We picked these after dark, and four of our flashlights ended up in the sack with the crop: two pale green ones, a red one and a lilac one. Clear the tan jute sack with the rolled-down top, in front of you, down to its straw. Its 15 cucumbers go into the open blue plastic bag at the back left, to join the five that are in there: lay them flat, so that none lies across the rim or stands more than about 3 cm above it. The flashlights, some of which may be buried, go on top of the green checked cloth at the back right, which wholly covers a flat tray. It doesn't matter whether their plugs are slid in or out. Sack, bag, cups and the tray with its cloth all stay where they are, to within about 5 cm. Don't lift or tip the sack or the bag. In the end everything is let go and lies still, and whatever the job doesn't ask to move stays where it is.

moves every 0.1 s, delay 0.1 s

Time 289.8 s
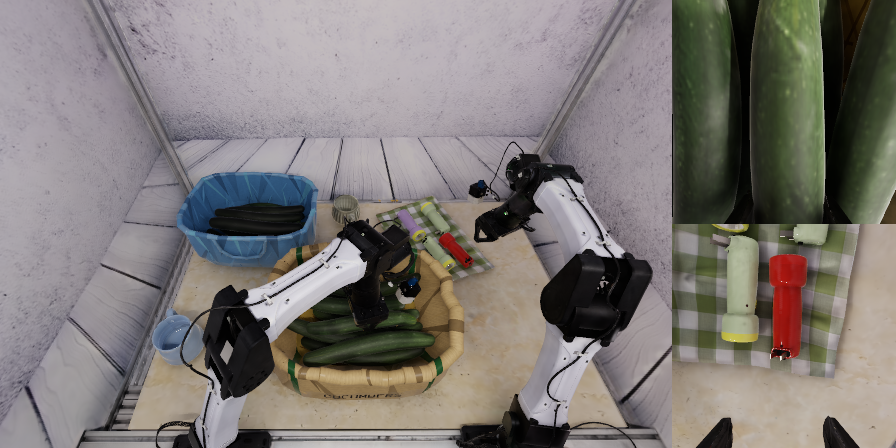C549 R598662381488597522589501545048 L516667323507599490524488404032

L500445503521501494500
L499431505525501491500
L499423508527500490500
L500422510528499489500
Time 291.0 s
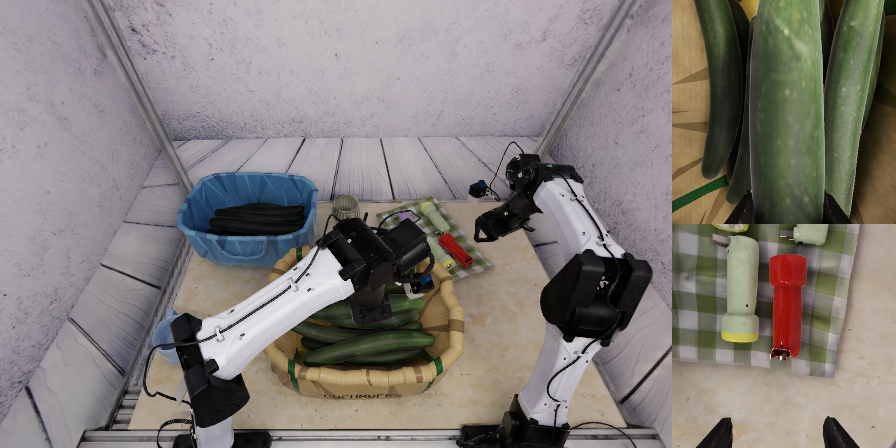C549 R598662381488597522589501545048 L515644321509597521518519403032

L504475511509498492500
L504480509507498493500
L504488507505499495500
L504498504
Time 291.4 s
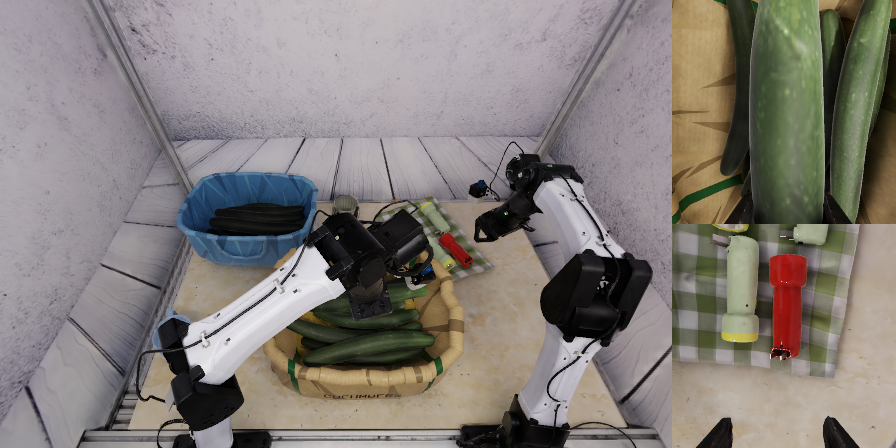C549 R598662381488597522589501545048 L515638323515595528520525405032

L503504502
L503506501
L502506501
L501506501
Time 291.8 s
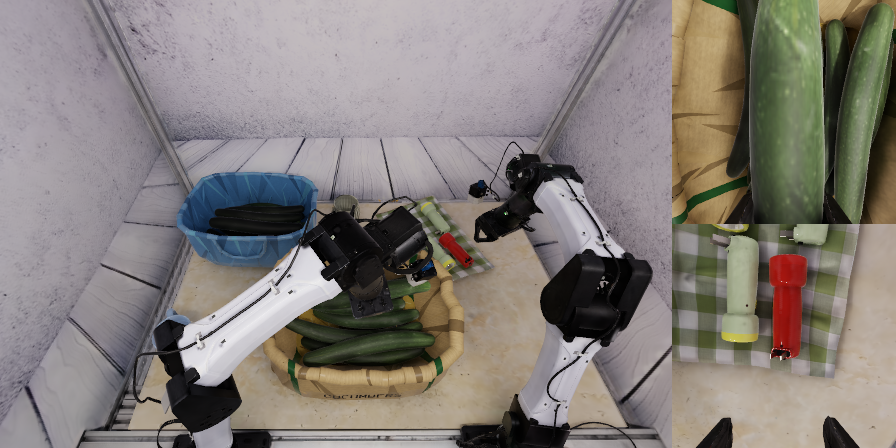C549 R598662381488597522589501545048 L516636323517594530521527406032

L500505500
L500504500
L501503500
L501502500
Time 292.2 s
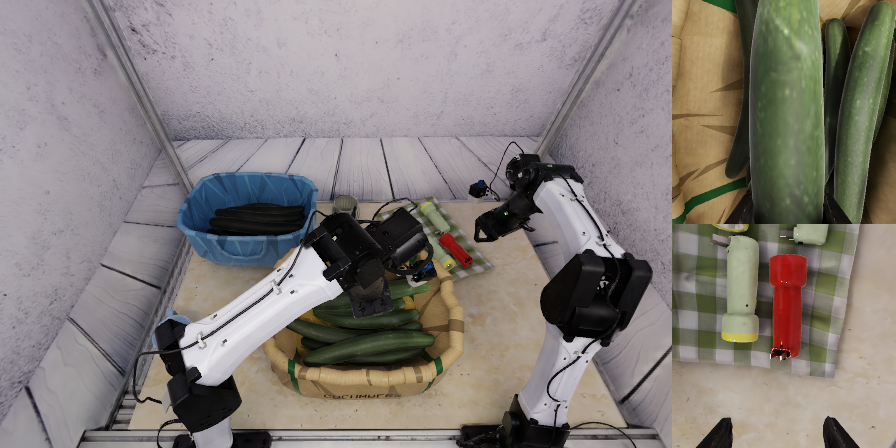C549 R598662381488597522589501545048 L516637324516594530521526406032

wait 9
L494501508501501501500
L488501516502501501500
L476501531505502500500
L467501543507503500500
L457495553510505499500
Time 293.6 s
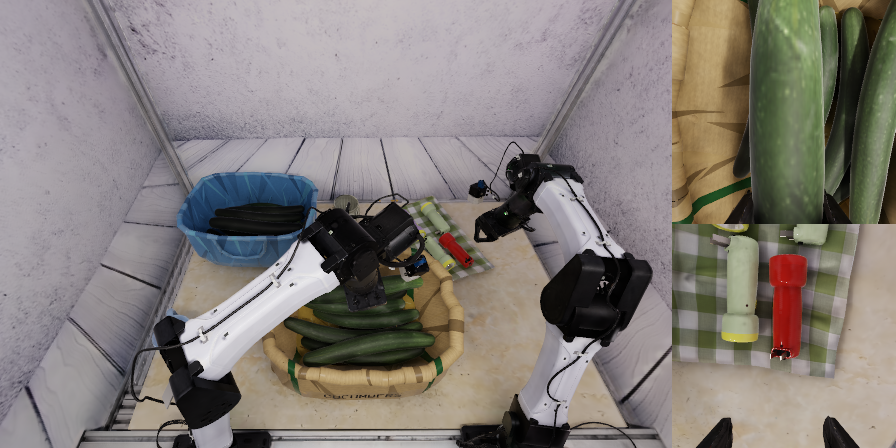C549 R598662381488597522589501545048 L512640330514594530521527406032

L454485558514508496500
L454480560517510494500
L456480561518511494500
L460482561518513495500
